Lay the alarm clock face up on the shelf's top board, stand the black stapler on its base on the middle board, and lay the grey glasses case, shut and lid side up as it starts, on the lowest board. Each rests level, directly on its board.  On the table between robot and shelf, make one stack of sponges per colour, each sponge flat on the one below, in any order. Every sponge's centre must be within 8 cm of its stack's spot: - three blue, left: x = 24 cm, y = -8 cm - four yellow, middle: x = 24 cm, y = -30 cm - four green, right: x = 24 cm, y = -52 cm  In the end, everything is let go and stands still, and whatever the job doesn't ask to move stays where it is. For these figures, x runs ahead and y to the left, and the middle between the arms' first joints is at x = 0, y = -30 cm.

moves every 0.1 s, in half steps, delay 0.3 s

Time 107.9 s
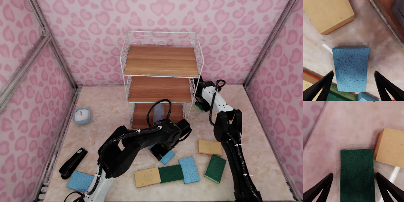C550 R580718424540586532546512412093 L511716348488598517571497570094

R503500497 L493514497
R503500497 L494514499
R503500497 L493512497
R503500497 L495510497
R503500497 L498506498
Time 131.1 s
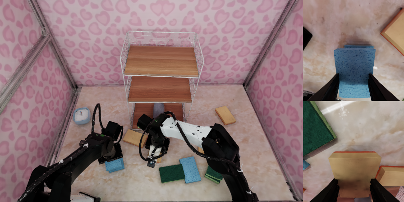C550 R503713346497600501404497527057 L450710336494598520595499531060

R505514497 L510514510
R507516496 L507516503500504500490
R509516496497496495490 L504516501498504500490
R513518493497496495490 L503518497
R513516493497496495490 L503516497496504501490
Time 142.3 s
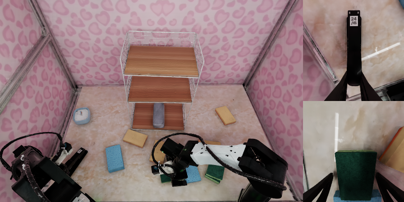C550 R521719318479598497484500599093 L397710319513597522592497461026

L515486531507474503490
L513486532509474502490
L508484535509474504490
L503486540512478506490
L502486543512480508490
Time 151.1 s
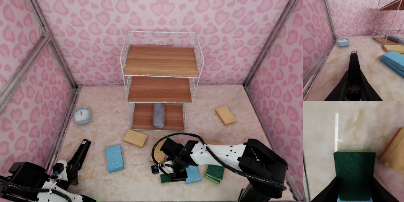C550 R521719318479598496484500599056 L407709331518511598598498482026

R516448500500518500490 L507430515487496472490
R515446505502524502490 L515426521487494468490
R515458505502524502490 L519444518486496466490
R518466506502528502490 L515446519487494470490
R520468508502530502490 L509444522488492476490
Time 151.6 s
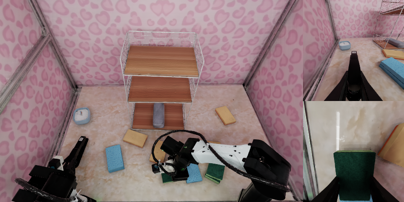C550 R522714318482598495487503599056 L407698332515513598599496485026

R522468507502532502490 L507426529491494488490
R526468506502534502490 L499410533493492497490
R528472506502534502490 L495406534494490499490
R530474505502536502490 L497408531494488499490
R525482502502528502490 L493432524496488499490
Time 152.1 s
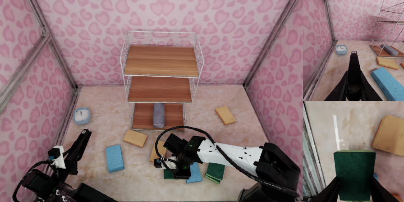C550 R525709319481598498501502600056 L412686336516516597598488485026

R529488500500528500490 L495430524496488501490
R531490499500530498490 L496420528497486503490
R535488500500534498490 L501400533500488508490
R529488500502528500490 L496408526505488511490
R529488500502528500490 L495410524504484509490
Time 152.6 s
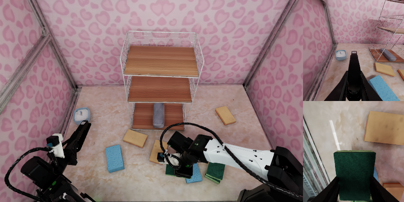C550 R528704320480598502517501599056 L415673341515520597598487488026

R531490499502530500490 L500410525502482508490
R535490500502532500490 L505392532504484509490
R531492499502526500490 L498400525509484512490
R529492500502528500490 L495400524509480512490
R529492500500530500490 L500404525506480509490
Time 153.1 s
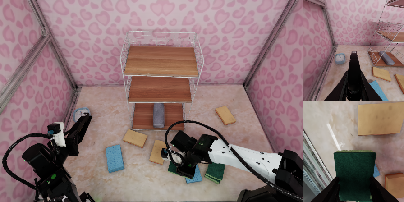C550 R531702320481598505532501595056 L419661346513524596599489489026

R533492501500534500490 L509386529509480510490
R529492502502528500490 L501394522513482511490
R531494501502528500490 L501396520515478511490
R531494499502530500490 L505400521512476508490
R535494500502534500490 L514390524512478509490
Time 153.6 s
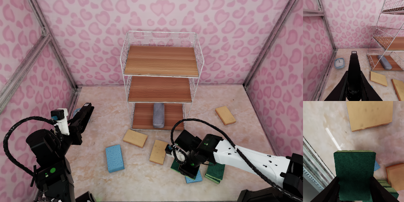C550 R534700320482598508546502589056 L425647350510525596599493491026

R537492502502538500490 L521374520518478508490
R539492501502540500490 L518372514520474508490
R537494502502536498490 L510388510520474506490
R539494501502540498490 L513388505522472505490
R542494503502544498490 L518388500521472503490
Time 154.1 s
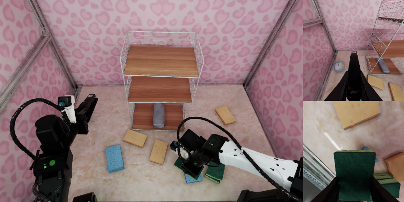C550 R538699321483598511560502580056 L432636354507528596600497494026

R535494502504536499490 L508402500521474501490
R537494502504538499490 L506402492524474499490
R541496501504540499490 L503408487524470497490
R546496502502548498490 L520408479524474497490
R550496503502550498490 L525406474525476492490
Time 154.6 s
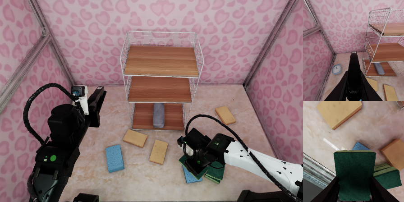C550 R543697322486598514575501566056 L443626354504527596600501495026

R548496503503552497490 L512414471524472490490
R550496503504552499490 L505422470524472488490
R549496501504552499490 L503430470522472489490
R550498503503552497490 L503438470522474487490
R548500503503552497490 L506442472521476485490
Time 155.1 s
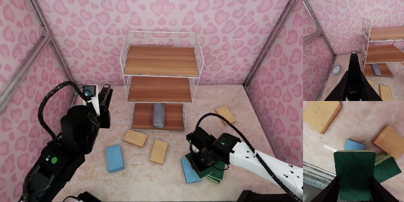C550 R549695322490598516589501545056 L454620349502525597600505496026

R548502503503550497490 L506446474521476483490
R548502501503550497490 L508450480518476481490
R548502501503550497490 L508454482518478481490
R546504502503550497490 L507458486518480481490
R548506501505550497490 L509464488516482480490
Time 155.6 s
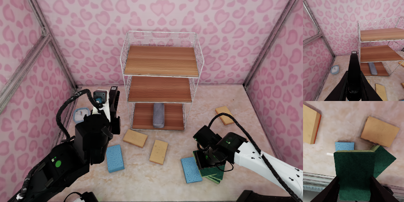C550 R556694323495598518598501517056 L463618343502521598600506497026

R548506501505548497490 L513468493516482480490
R548506501505548497490 L516474496516484480490
R546508504505548497490 L519478502514486480490
R544510504505546497490 L519482504514486480490
R544512502505544497490 L520484508514486480490
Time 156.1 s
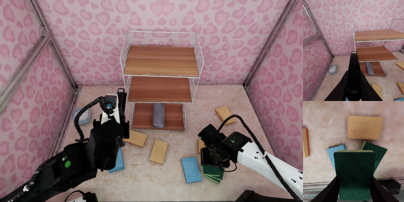C550 R562695324501598519599501490056 L470618340502519598600505497026

R542512503505542497490 L520486508514488480490
R536514506508536498490 L519486510514488480490
R532516507508532498490 L517484512514488480490
R527520508508526498490 L516484515514488480490
R521522510510520498490 L516486515512490483490
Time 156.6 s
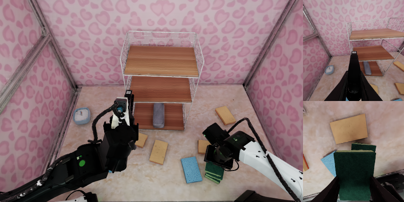C550 R568696325506598517594501465056 L477622341503518598600505496026

R516516509510514498490 L507480511512490483490
R514518507507510496490 L504478509513490485490
R514516507507510496490 L504476509511492485490
R515520505507508496490 L507478511511492485490
R515516503505508495490 L504478509509492488490
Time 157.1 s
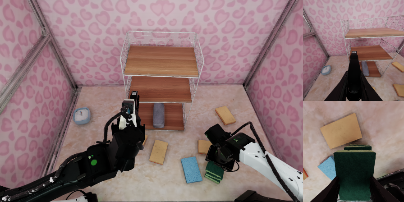C550 R570700326507598517589502455056 L481626343503517598600503496026

R515516501505506495490 L502482510509490488490
R515514501503506495490 L498484511508490490490
R518520496501506494490 L499486513508490490490
R518518496501506494490 L496486511508490492490
R516514496503504493490 L496480509508490490490
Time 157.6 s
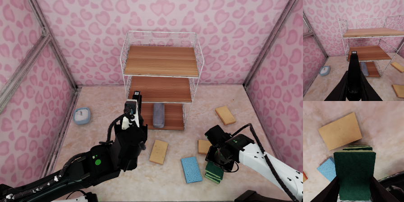C550 R570702326507598518589502454056 L483627344504516599600503495026

R512510499503504495490 L495476507509490488490
R512508499503504495490 L493472506509490488490
R512508499503504495490 L491470506509490488490
R512508499503504495490 L491472506509490488490
R510506500503504495490 L491472506509490488490
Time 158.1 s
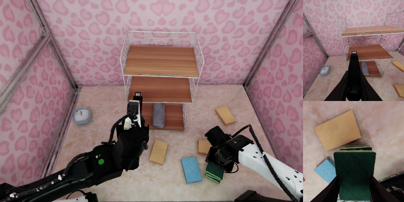C550 R571703325508598517588501453056 L484629344504517598600505495026

R509500502503504497490 L491474504509490488490
R505498503 L492478502506492490490
L492484502505494493490
L496490501
L498490500
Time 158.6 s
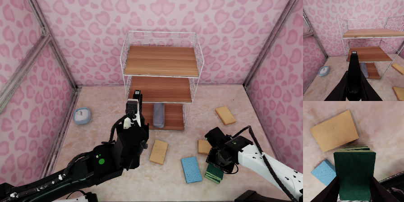C550 R572704325510598517588499452056 L483627345502515599600501498026

L500494500
L500494500
L500496500
hold
hold
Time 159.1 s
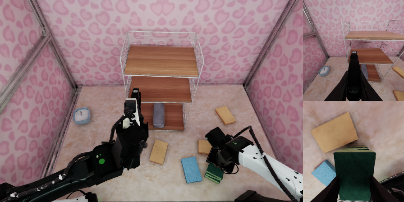C550 R573704325510598518587500451056 L483626345500513599600499500026

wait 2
L515502513502504500490
L527500529503506497490
L537504543503508495490
L542506548505508495490
L539506546505510497490
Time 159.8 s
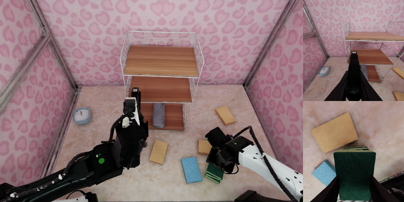C550 R573704325510598518587500451056 L483625346500512599600498501026

L539504544505510497490
L537506543505510497490
L536508541504508499490
L536508541504508499490
L534506539504508499490
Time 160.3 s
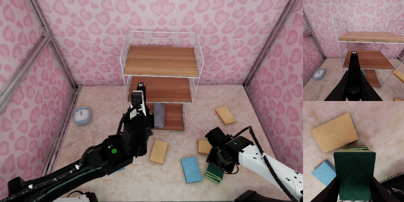C550 R573704325510598518587500451056 L488628356500512599600497500026

L533502538505508497490
L531498536507508496490
L531498536507508494490
L531498536507508494490
L530498534507508494490
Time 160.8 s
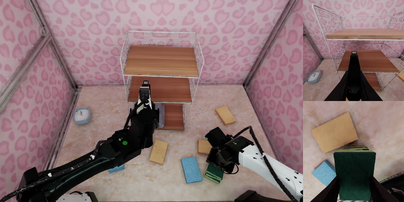C550 R573704325510598518587500451056 L493633364501513599600499499026

L532498532507508496490
L530498532505508497490
L528498533505508497490
L528498531507508496490
L525500529507506496490
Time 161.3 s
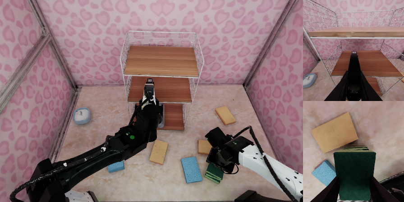C550 R573704325510598518587500451056 L496637371503512599600499497026

L527500529507506496490
L525500529507506496490
L523498530507506494490
L521498528507506494490
L518498527507506496490
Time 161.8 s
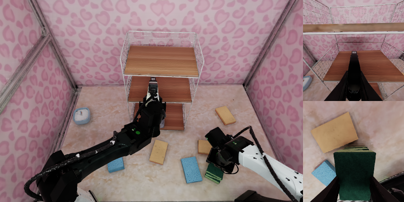C550 R573704325510598518587500451056 L500640377503513599600500497026

L518500525507506496490
L514494517507506496490
L514494515507506496490
L512492516507506496490
L512494516507506496490
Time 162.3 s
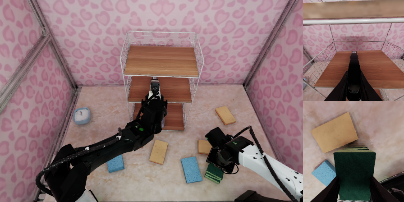C550 R573704325510598518587500451056 L501644382504512599600500496026

L512498516505504497490
L511500514503504497490
L511500514
L509502510
L508500508
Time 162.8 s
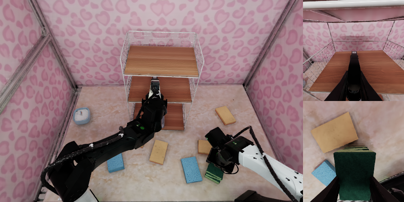C550 R573704325510598518587500451056 L502645385504512599600499496026

L509500504
L511500502
L511500502
L511500502
L509500502
L506500501
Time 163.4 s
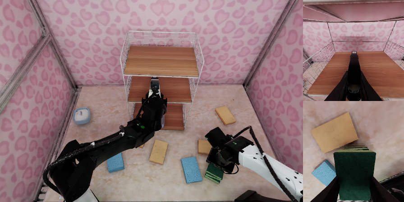C550 R573704325510598518587500451056 L501646386504511599600499497026

L504498499
hold
hold
hold
hold
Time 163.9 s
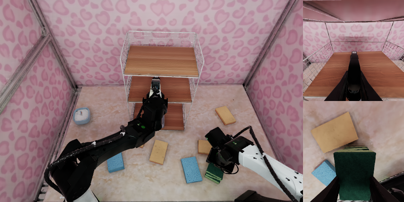C550 R573704325510598518587500451056 L503646387506511599600498495026

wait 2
R500498500500500500539 L500502498500500502540
R500496500500500500539 L499500496500500502540
R502482498498496498533 L497506478498498502540
R503470495497492497500 L493520461493498506531
R506456519500486500500 L500536436486504509526
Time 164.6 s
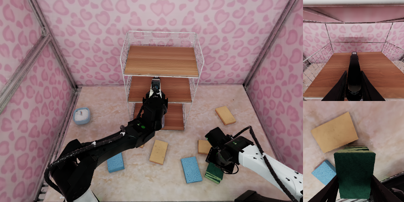C550 R573704325510598518587500451076 L503644387506509599600497494047

R506444544505480503500 L507544416482512510513
R513448567507476503500 L520552417476522512500
R517458576504474501500 L528566426470530513500
R522474579502472500500 L537580436467536516500
R523480581502472500500 L547592436463544517500
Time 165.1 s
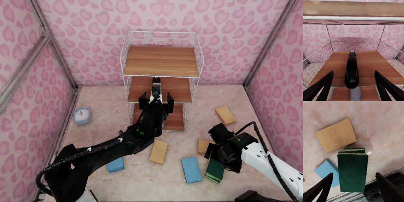C550 R575699328510598518589500454093 L505644379510509599599497490094

R519484584504472501500 L553598437461548519500
R518486586506472501500 L554596438459550520500
R516490587506472501500 L552592441462550521500
R515492585506474501500 L550590441462550523500
R513496585506474501500 L549586444465548525500
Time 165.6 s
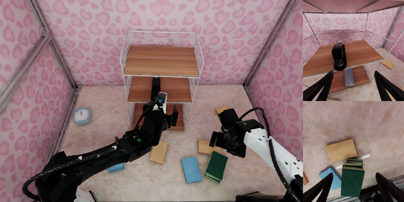C550 R581695340508598518593499463093 L512651369531522593595498469094

R513498583509476502500 L548586448467548524500
R512502581507476503500 L549582454469546526500
R514502581507478503500 L550586458469544528500
R512502581506478501500 L544588459470542529500
R512504577508480500500 L538586460472540531500
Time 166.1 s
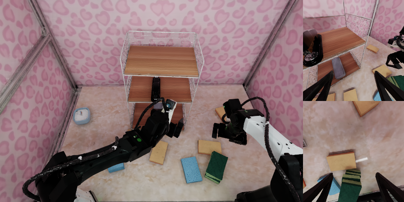C550 R586695353506598518597499474093 L522660361552538576583498444094

R511506573506480501500 L534584461474540531500
R512506571506480501500 L532582462476538530500
R513506573506482501500 L528582463476536530500
R512506571507482503500 L524580462476534530500
R510508570507482503500 L524578462478534530500
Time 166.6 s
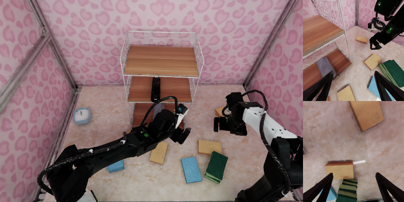C550 R590698364505598518599499483093 L532669357564551558567499426094

R509508568505482503500 L522578462478534530500
R509508566504482501500 L522578460478532530500
R511508565504484501500 L519578459478532530500
R510510559504484501500 L517576457480532529500
R511510557502484502500 L515576458480532531500
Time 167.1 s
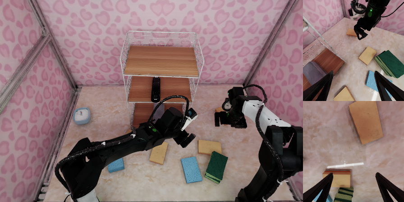C550 R593700374503598519600499491093 L539677354567561542552501415094

R510512553502484502500 L514574456480532531500
R510512553502484502500 L514576454480532531500
R509514549501486504500 L510576455480532531500
R509514549501486504500 L506576455480532531500
R507514548500486502500 L505574458481532533500
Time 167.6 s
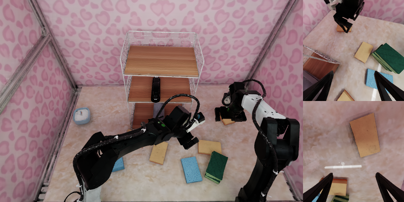C550 R596701383502598520600498499093 L545684353566570528537502407094

R506514544498486502500 L503572458481532533500
R505514542498486502500 L500572457483532533500
R507514541498486502500 L498572455481532533500
R509516539498488502500 L494574456481530533500
R507516539499488504500 L495572458481530533500
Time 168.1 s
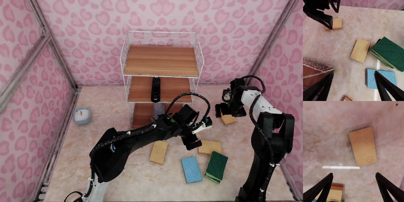C550 R599703391500598520600499505093 L551690352562577516521504402094

R505518538499488504500 L490570457481530533500
R504518536499488504500 L488568458481530533500
R504518536498488502500 L488568458483530533500
R504516536498488502500 L486568458483528535500
R503516532498490502500 L486564458482526531500
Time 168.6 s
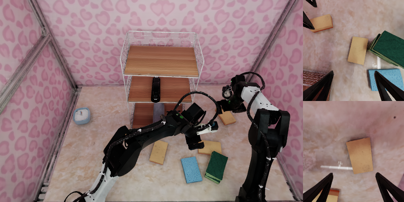C550 R601704398499598520599499510093 L556696352555583507505505400094

R504516526499490504500 L485558460484522528500
R503518522499492504500 L481554461483518526500
R500516516499494504500 L477548460483512522500
R499516521501494504500 L479546462484508520500
R499514523501494504500 L481544463484508518500
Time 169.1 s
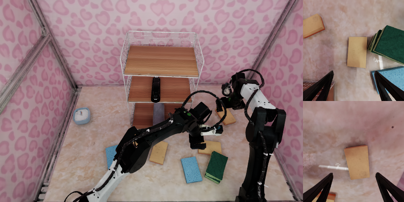C550 R603705403498598520599499515093 L560701353549587501492506401094

R500514527503494503500 L487542468486506518500
R500514525 L487542470485506516500
R498516517 L480544466484504518500
R497514513 L477544464482504519500
R496514511 L475542465482504519500
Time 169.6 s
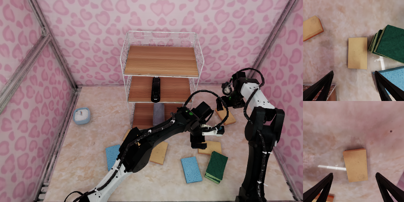C550 R604705405498598521599499516093 L561701353549587501488508401094

R496514511 L477542464484504518500
R496514511 L475542463482504519500
R496514509 L475542463482504519500
R497508507 L476538467483502516500
R499502506 L479528472487502513500
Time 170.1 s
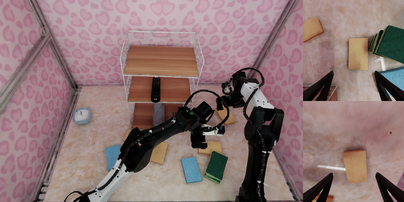C550 R604706406497598521599499517093 L562701353548588500487507401094

R499496506 L485512481492500508500
R501496504 L489508488495500505500
L493506495
L495504497
hold
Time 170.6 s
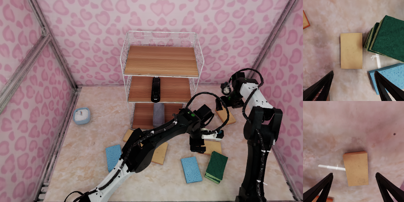C550 R603707407496598520598500518093 L559706349542590494485500401094

hold
hold
L503494503
L503494503
L503494503
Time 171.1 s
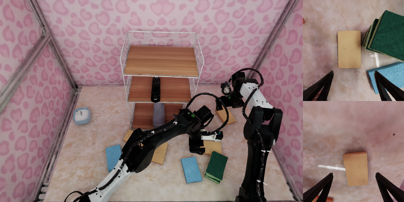C550 R603707407496598521598500518093 L558707349541591492485498401094

L503494503
L503494503
L503494503
L503494503
L503494503
L503494503
L503494503
L508500506
L514508509500500500500
L519518512
L519538512
L512552506495500505500
L509554502495500505500
L504550499
